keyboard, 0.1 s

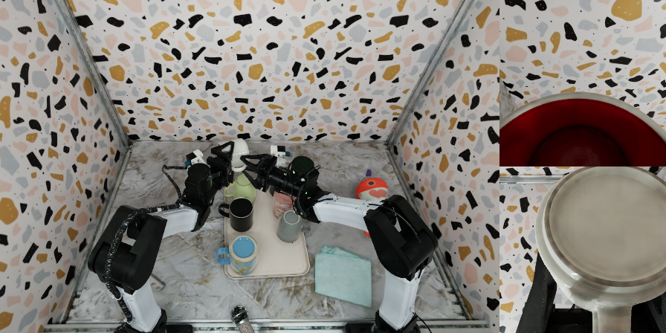R -7 632 537, -88 -1 48, -1 100 0, 49. L -51 650 592, 42 2 91, 1 -100 2, 85. Camera 882, 1 77 64, 100 -1 0

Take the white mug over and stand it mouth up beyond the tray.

R> d10 r1 s3 i1 l1 x1 L> a8 f4 w4 k1 j2 x42
